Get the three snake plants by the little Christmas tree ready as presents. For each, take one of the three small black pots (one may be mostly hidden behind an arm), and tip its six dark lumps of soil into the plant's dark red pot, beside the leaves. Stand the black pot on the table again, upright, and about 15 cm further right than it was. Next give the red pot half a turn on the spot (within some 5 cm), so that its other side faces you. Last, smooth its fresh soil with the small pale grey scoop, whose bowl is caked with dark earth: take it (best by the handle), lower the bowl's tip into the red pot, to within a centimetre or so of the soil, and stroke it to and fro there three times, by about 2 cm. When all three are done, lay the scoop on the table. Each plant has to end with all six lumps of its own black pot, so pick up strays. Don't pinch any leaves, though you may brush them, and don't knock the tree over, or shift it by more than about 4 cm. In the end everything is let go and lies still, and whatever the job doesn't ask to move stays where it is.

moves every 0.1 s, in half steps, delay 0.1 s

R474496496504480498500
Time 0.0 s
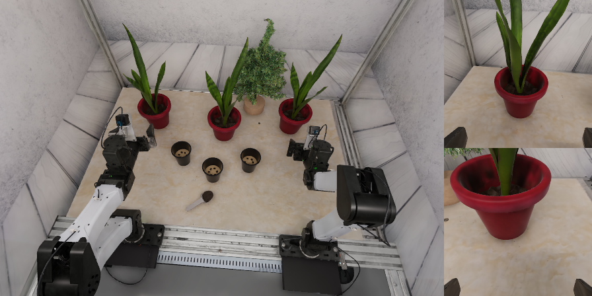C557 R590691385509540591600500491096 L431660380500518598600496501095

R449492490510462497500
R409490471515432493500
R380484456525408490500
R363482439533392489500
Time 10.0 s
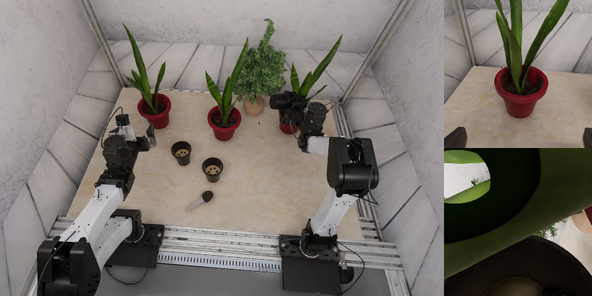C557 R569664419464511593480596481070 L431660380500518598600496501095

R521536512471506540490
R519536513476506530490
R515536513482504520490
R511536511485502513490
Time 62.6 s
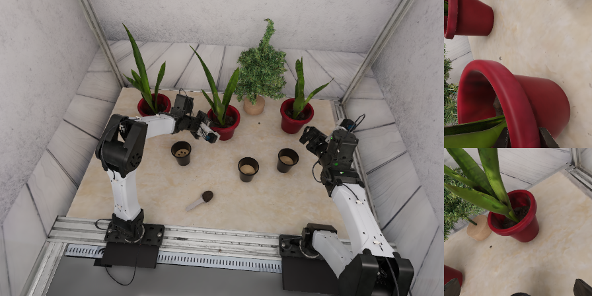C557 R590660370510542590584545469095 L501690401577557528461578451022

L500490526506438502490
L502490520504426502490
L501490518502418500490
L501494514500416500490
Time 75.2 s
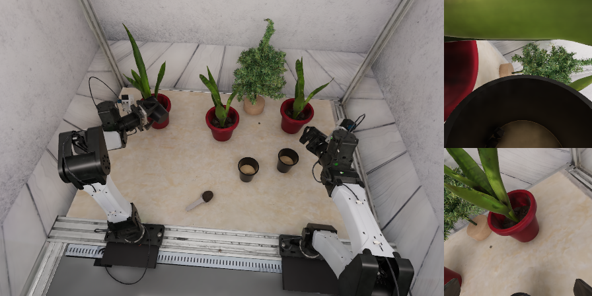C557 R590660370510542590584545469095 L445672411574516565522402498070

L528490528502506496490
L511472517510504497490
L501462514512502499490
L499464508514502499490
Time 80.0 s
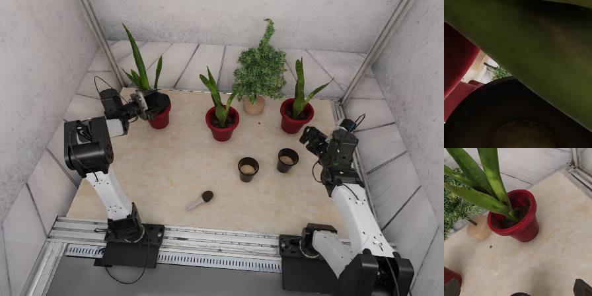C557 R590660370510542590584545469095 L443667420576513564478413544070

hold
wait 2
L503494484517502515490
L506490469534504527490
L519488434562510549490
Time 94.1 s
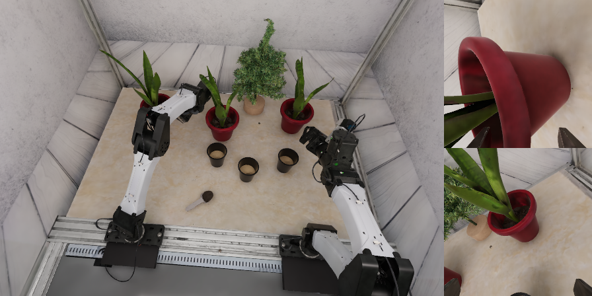C557 R590660370510542590584545469095 L449690423431561538559579482054

L498498502
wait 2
L500496502
L500494502
L502496502
L500496502
L502496502
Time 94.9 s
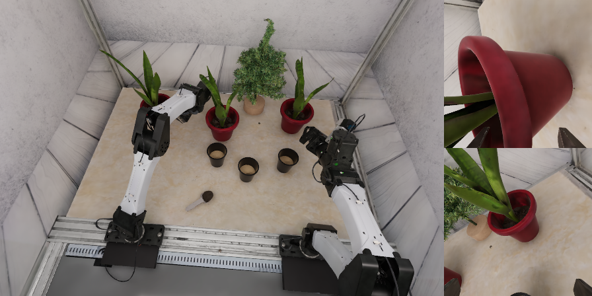C557 R590660370510542590584545469095 L448690423430560538559579482054

L502496502
L502496502
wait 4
L507496511506508498500
L514492523510516495500
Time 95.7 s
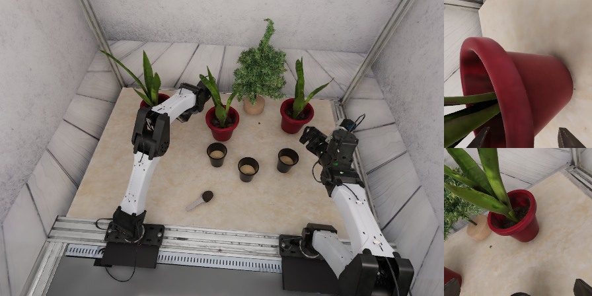C557 R590660370510542590584545469095 L448690424430560538559579483054

L518484521512534495500
L521462516513548493500
L525440506515564489500
L529434508515574487500
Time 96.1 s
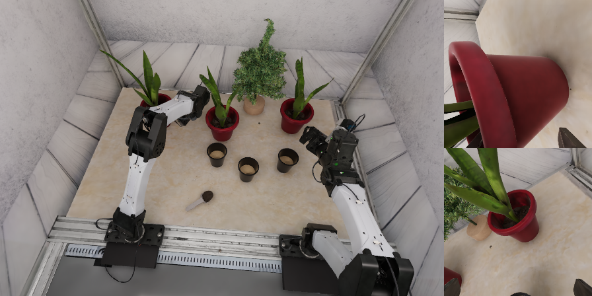C557 R590660370510542590584545469095 L448692421439560551552579469054

L524442504515588489500
L520448502515598491500
L512458495513608493500
L512458495513614493500
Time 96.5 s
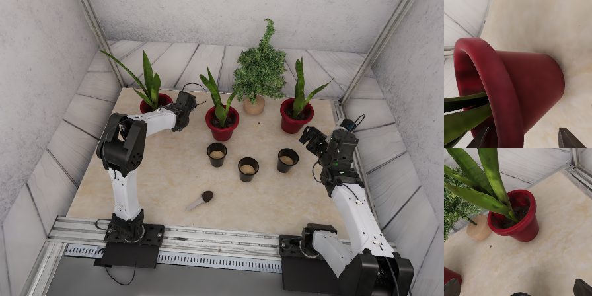C557 R590660370510542590584545469095 L445691415461564566541576450054

L509460493515618493500
L511462491515620493500
L511470493517618493500
L512476495515616493500
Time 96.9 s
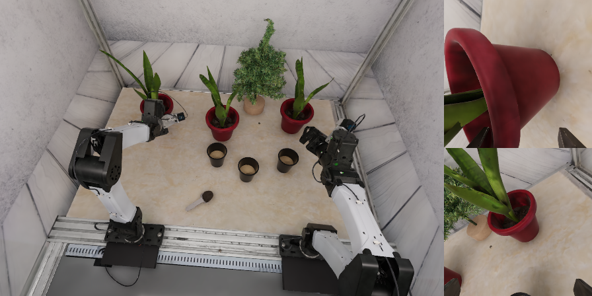C557 R590660370510542590584545469095 L436691411495567574518573435054

L510484503515606493500
L509492507515598493500
L512494519514574495500
L510496521512552497500
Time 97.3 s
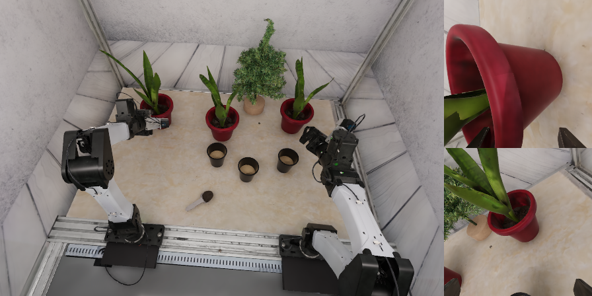C557 R590660370510542590584545469095 L429692415526565571494575434054

L519490511510536497500
L524488502508526495500
L524484498507520493500
L522484498507516493500
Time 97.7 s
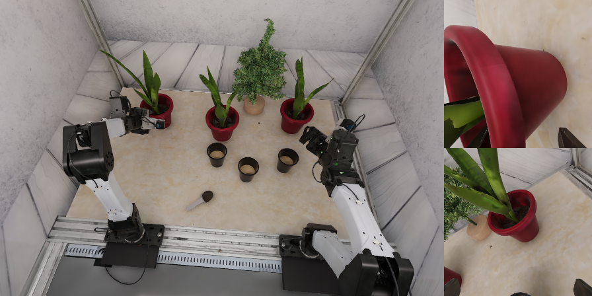C557 R590660370510542590584545469095 L429693415530566569488575434054

L520482500509514493500
L518482501509514493500
L516482503509512493500
L512484503508508495500
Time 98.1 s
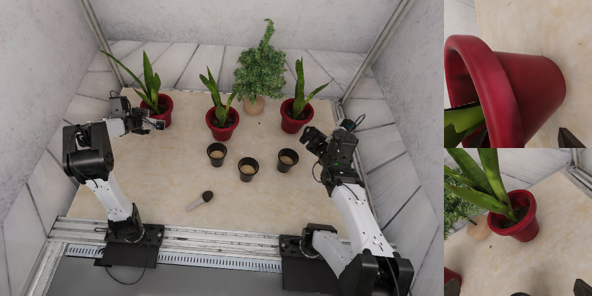C557 R590660370510542590584545469095 L431692415535564569487576436054

L508488503506506498500
L504492502
L502494502
hold
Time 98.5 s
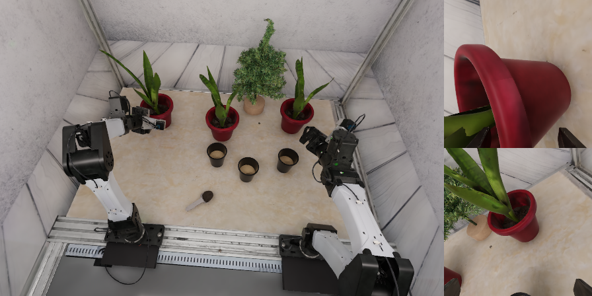C557 R590660370510542590584545469095 L432691415537562569486577438054

hold
hold
L498498500500498500460
L500498500500498500460
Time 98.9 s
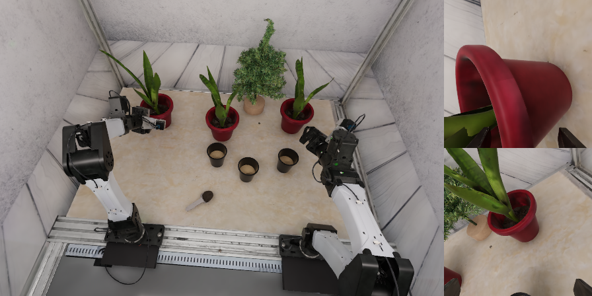C557 R590660370510542590584545469095 L432691416537562569486578438029

L500498500500498500473
L498504498498498500487
L498504498498498500488
L498504498498498500488
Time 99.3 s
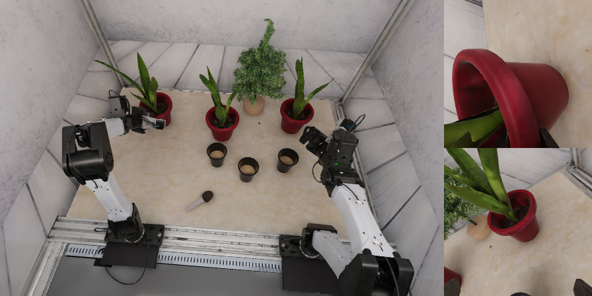C557 R590660370510542590584545469095 L432691416537561570486578439022

L493500507500486502490
L487496513500474502490
L487494511500454502490
L491492507502440504490
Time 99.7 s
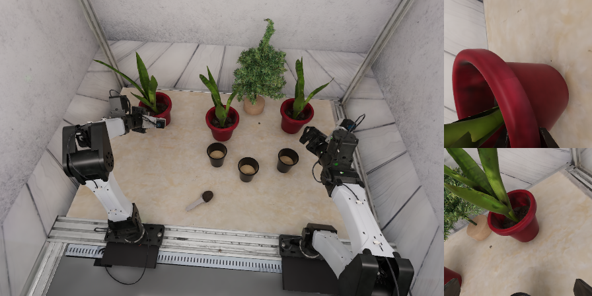C557 R590660370510542590584545469095 L432690416530562572493577436022

L496492500504428504490
L496494494504420502490
L499496492502418502490
L503498488502420500490
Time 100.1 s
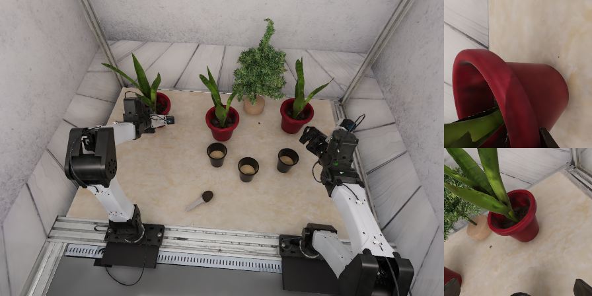C557 R590660370510542590584545469095 L434690416505563577509577437022

L507500487502422500490
L509502487502424500490
L509504491500424502490
L510504495498424504490
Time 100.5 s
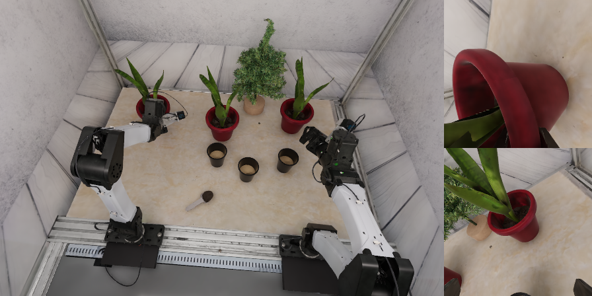C557 R590660370510542590584545469095 L439690414478563575529577443022

L510506495498426504490
L509506493498428506490
L509506493498428506490
L507506491499430508490
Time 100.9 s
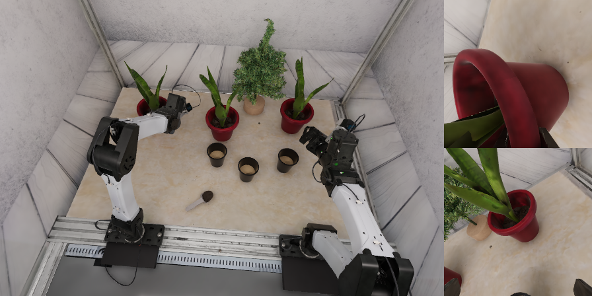C557 R590660370510542590584545469095 L443690416454564562545577454022

L505504494499432508490
L503500492499434510490
L502498498499442510490
L500498502501450510490
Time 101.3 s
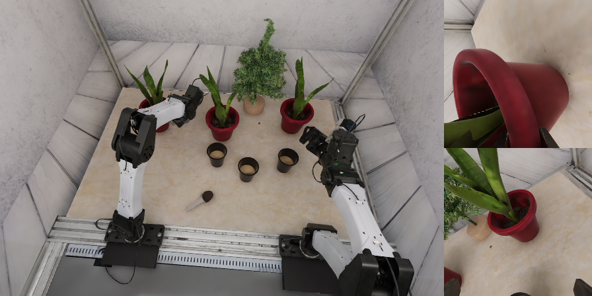C557 R590660370510542590584545469095 L448690420439565546558576470022

L500496506505464510490
L501496512507476509490
L496496504505486512490
L494496502505494512490
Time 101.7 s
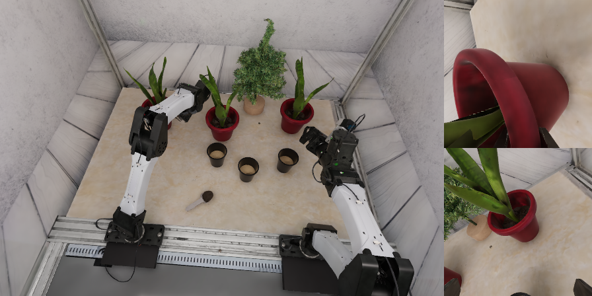C557 R590660370510542590584545469095 L449690423434565537563575481022

L492496499503496512490
L492496501503498514490
L492496501501500514490
L492496501501500514490
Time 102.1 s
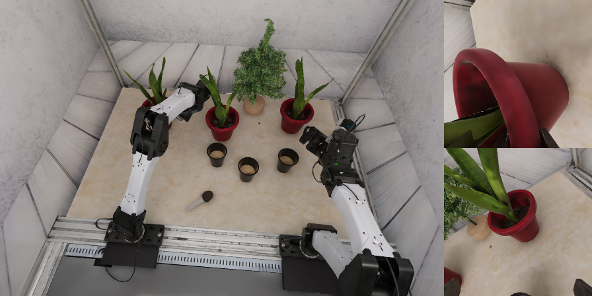C557 R590660370510542590584545469095 L449690422434565537564575482022

L492496501501500514534
L492496501501500514534
L494498500501500508523
hold
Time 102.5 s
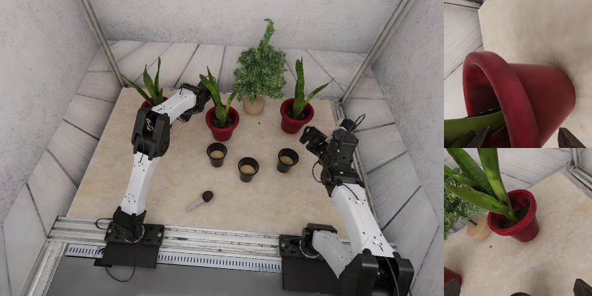C557 R590660370510542590584545469095 L449689423430560539559579484054

hold
L500504498
L502504498
L502504498
L502504498
L502504498
L504504498
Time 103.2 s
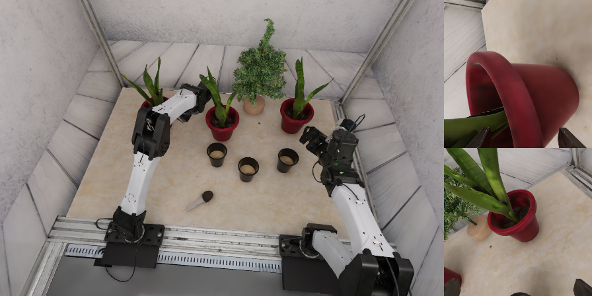C557 R590660370510542590584545469095 L449689423430560539558580484054

L504502498
hold
hold
hold
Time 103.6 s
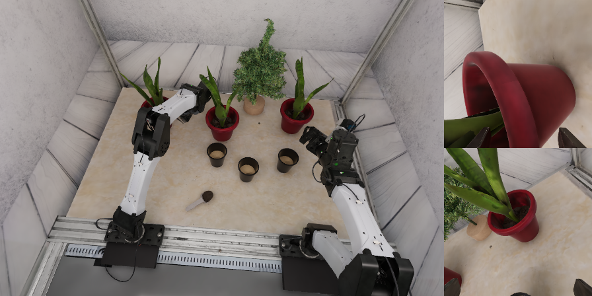C557 R590660370510542590584545469095 L449690423431561538560579483054

hold
L506494504502506500500
L513490509508512497500
L520482500510526497500
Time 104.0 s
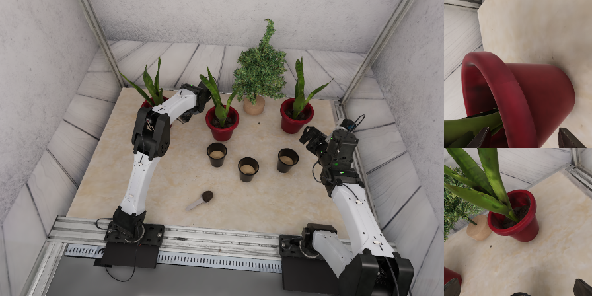C557 R590660370510542590584545469095 L449692423431561539558579480054

L525468488512538495500
L532440477515552493500
L540420477519562488500
L533420465523566482500
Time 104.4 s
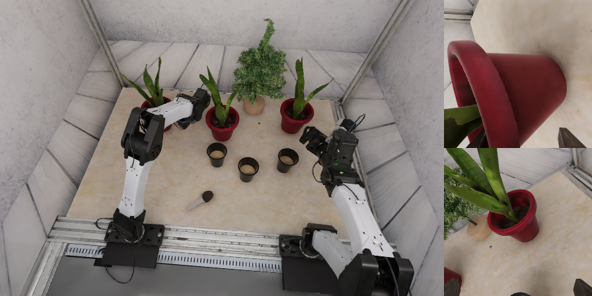C557 R590660370510542590584545469095 L451689414443563553553578465054

L527426458522568474500
L507420443529558456500
L495410438535548437500
L472394432546534420500
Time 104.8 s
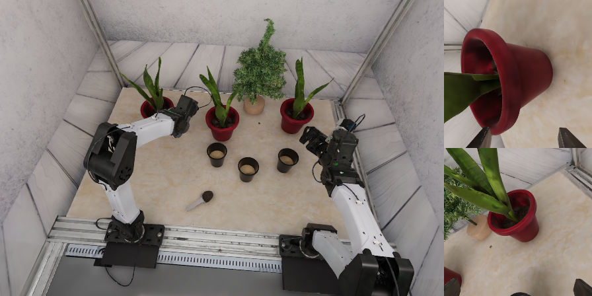C557 R590660370510542590584545469095 L447680400471567569558569457054

L464384425553526409500
L464392425556520417500
L464400427554518427500
L472428446544510448500
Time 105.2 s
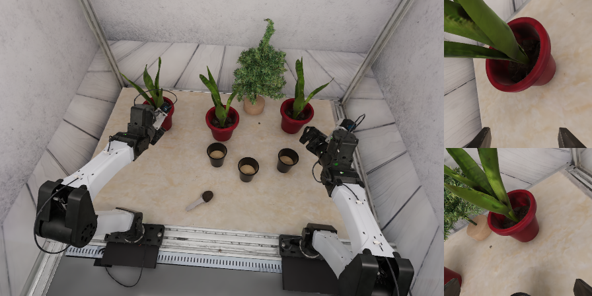C557 R590660370510542590584545469095 L435665385495553585580553471054

L475450462533504465500
R489518491487494489460 L497472484522504478500
R478536482474490478460 L506484498515506487500
R445556468456472453469 L508486503511504491500
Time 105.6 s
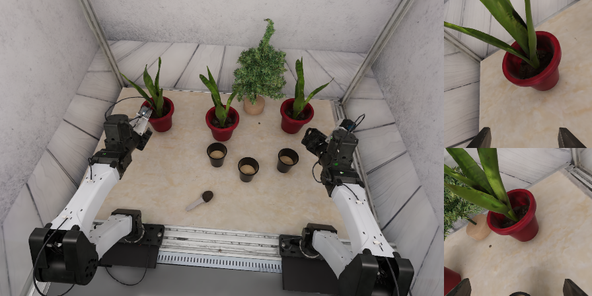C557 R588663369509547588587539470054 L433662381501547588584547474054

R414564459443456434490 L506484505511502493500
R390560451435434417495 L504484506511502493500
R383558441432422405500 L504484506511502493500
R382556435434412399500 L502486504512500495500
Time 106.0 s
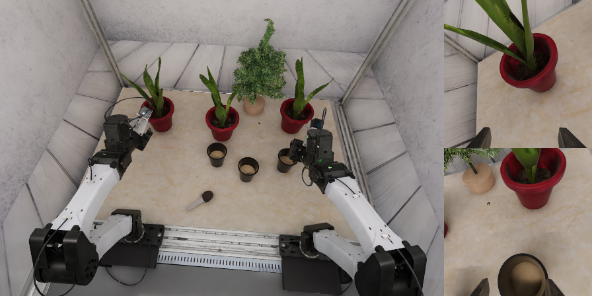C557 R569670364500566575600506494047 L433662382502546589585546474054

R384554431437404397500 L502486504510500497500
R388554429439400397500 L500488502508500497500
R392552428443396396500 L500490502
R394554426446394400500
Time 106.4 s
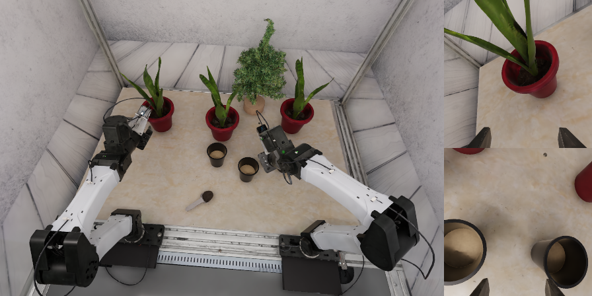C557 R543678356501585552580468550047 L433660382503542591586546476054

R395556422448394402500
R397560420448394408500 L500504498
R395560418451396412500 L500504498
R395562416452400426500 L500504498
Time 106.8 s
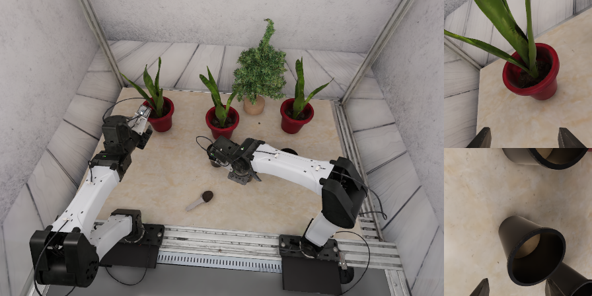C557 R516689344516593534516463592047 L433660382503542591586546476054

R393562416451406436500
R393560416450414452500
R389562417447420462500
R399558420450432474500
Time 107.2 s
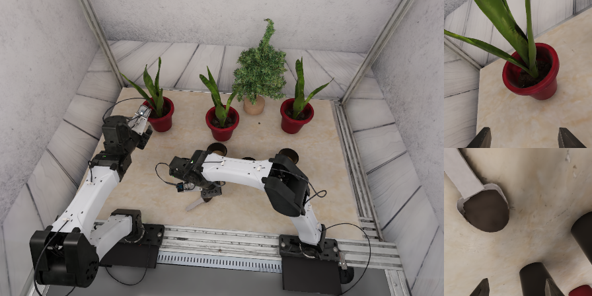C557 R494699336520594526475479595047 L433660382503542591586546476054

R406554423452440482500
R439544439463456487500
R462532455473470488500
R499520468483482485500
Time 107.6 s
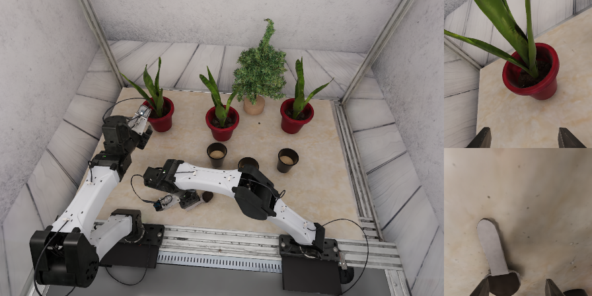C557 R476706329514598516452492588047 L433660382503542591586546476054

R514514475487488483500
R526512476489492483500
R526512476489492483500
R526512478491494483500
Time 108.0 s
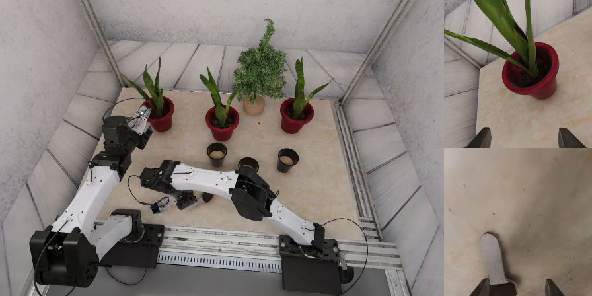C557 R475706329514598515451493587047 L433660382503542591586546476054

R526512478491494483500
R522512480493496487500
R517506487495498490500
R511502493498498494500
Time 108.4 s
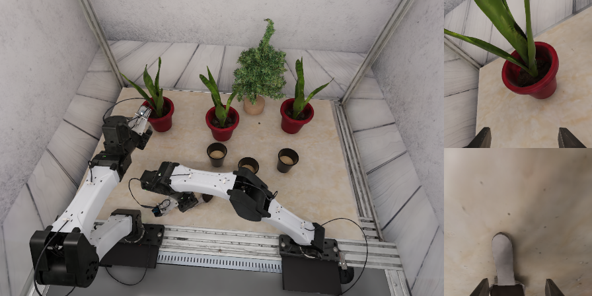C557 R477707327518597513448499586047 L433660382503542590586546475054

R508502497
R504502500
hold
hold
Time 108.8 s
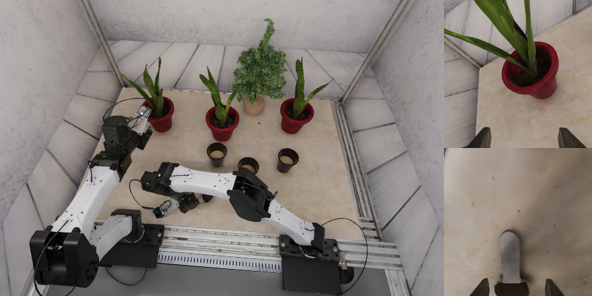C557 R478707326520597512448500585047 L433660382503542590586546475054

hold
R502508500
R502514498
R502516496
R498516494
R496514494
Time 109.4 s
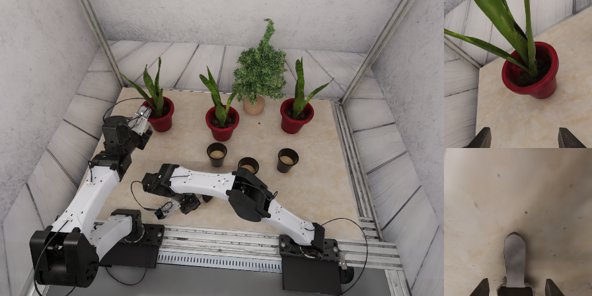C557 R480709326522597511448502585047 L433660382503542590586546475054

R494514495500498504500
R492512499502500506500
R488510501503500508500
R492510503502500506500
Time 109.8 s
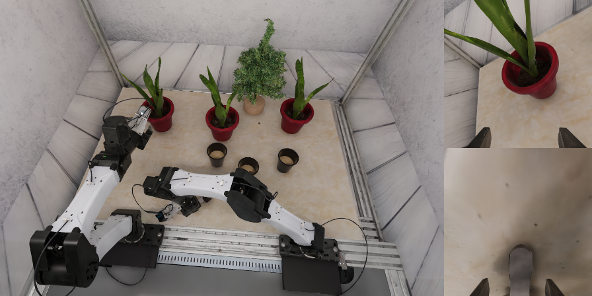C557 R480713325523597511447503585047 L433660382503542590586546475054

R490508503502500506500
R490510503502500506500
R492510503
R494514500
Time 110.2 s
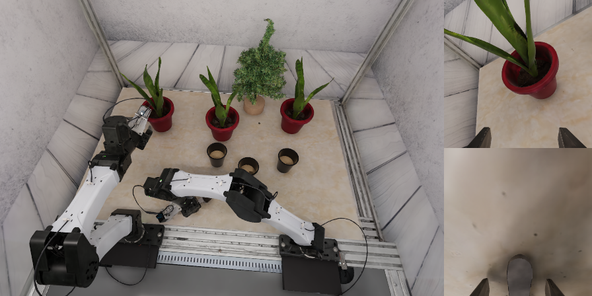C557 R480714325522597512447502585047 L433660382503542590586546475054

R492516503
R494516502
R500500500500500500500
hold
R500498500
hold
R500498500500500500460
